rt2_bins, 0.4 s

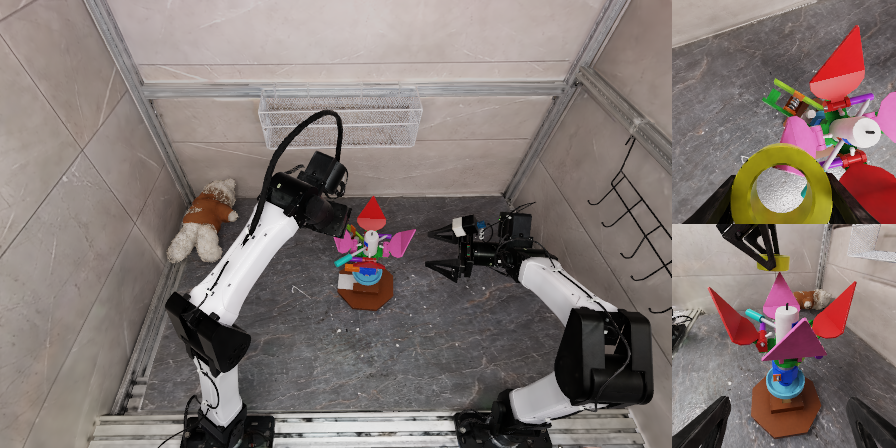R 347 -171 237, 25 95 -17, 97 -25 1, 86. L 381 76 302, 49 -21 -84, -36 -93 3, 61. Camera -122 67 897, 64 -1 -77, -1 -100 0

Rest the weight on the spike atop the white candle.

0 128 128 128 128 128 128 22 124 91 124 127 128 123 131
